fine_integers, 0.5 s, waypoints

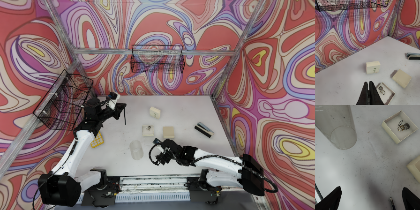R 164 -45 108, 42 48 -77, 83 -55 11, 91. L 355 182 319, 73 -63 -26, -65 -76 2, 5. Camera -142 -6 911, 65 -1 -76, 0 -100 2
16359,-4516,10773,-24086,-13497,-9400,9054,35456,18179,31926,20676,-7530,15697,509

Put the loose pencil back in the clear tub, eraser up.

18905,-10128,7990,-26376,-18248,393,3582,35462,18180,31948,20658,-7537,15726,139
